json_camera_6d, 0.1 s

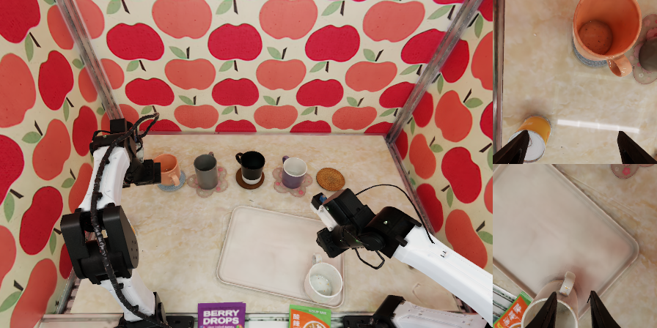R 211 204 765, -22 32 92, 87 -36 34, 35. L -314 56 867, -4 39 92, 99 -12 9, 86. Camera 879, 2 -63 -78
{"right": {"position": [0.211, 0.204, 0.765], "rotation": [-0.443, -0.874, 0.199, 0.868, -0.363, 0.338], "gripper": 0.035}, "left": {"position": [-0.314, 0.056, 0.867], "rotation": [-0.142, -0.913, 0.383, 0.989, -0.115, 0.093], "gripper": 0.086}}

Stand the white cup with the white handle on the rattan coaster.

{"right": {"position": [0.249, 0.261, 0.739], "rotation": [-0.440, -0.846, 0.302, 0.885, -0.351, 0.306], "gripper": 0.040}, "left": {"position": [-0.321, 0.076, 0.858], "rotation": [-0.171, -0.911, 0.375, 0.983, -0.132, 0.127], "gripper": 0.092}}
